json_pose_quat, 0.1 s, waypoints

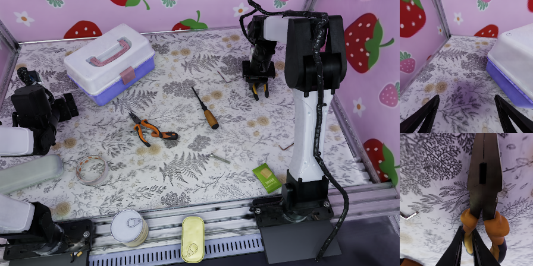R 425 -302 14, 1 0 -100, -15 -99 0, 16. L 380 336 84, 84 26 -47, 26 -96 -7, 92. Camera -132 -45 697, 50 -6 -86, -12 -99 0
{"right": {"position": [0.425, -0.302, 0.014], "rotation": [0.000, 0.997, -0.077, 0.005], "gripper": 0.016}, "left": {"position": [0.380, 0.336, 0.084], "rotation": [0.099, -0.853, -0.093, -0.505], "gripper": 0.092}}

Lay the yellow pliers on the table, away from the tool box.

{"right": {"position": [0.420, -0.302, 0.015], "rotation": [0.001, 0.997, -0.079, -0.004], "gripper": 0.000}}
